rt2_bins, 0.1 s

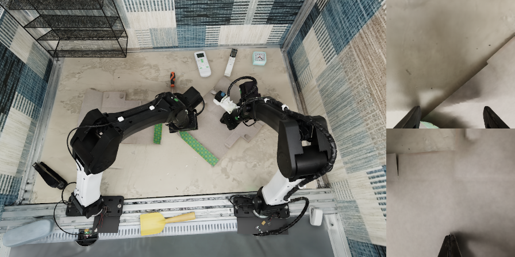R 345 -179 17, 16 47 -87, 72 -66 -23, 0. L 308 -21 23, 10 -15 -98, 9 -98 15, 66. Camera -11 -49 807, 37 0 -93, 1 -100 1

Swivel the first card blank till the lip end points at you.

0 128 128 128 129 128 128 255 119 124 127 129 129 142 77
